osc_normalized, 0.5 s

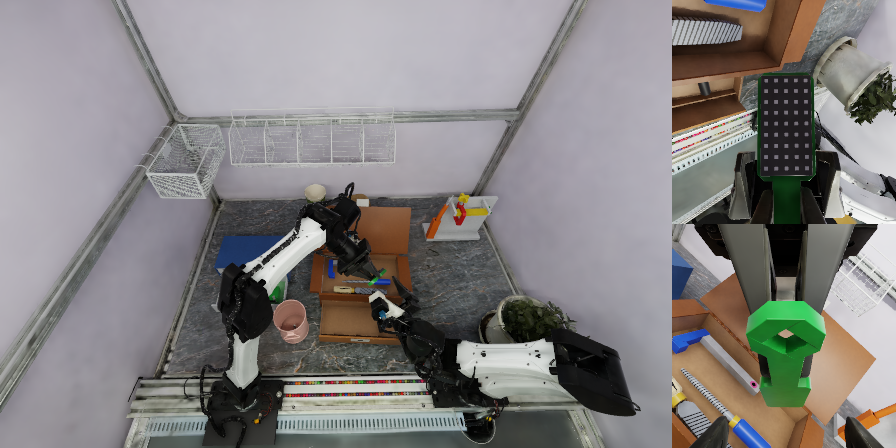R 222 -81 193, 95 32 -4, 28 -74 62, 68. L 248 -47 220, -34 -68 -66, 27 -74 62, 15. Camera -115 52 888, 63 0 -77, -1 -100 -1

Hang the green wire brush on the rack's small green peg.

[-0.004, 0.002, 0.003, -0.001, 0.001, 0.006, -0.46, 0.000, -0.002, -0.004, 0.000, 0.000, 0.000, 1.00]
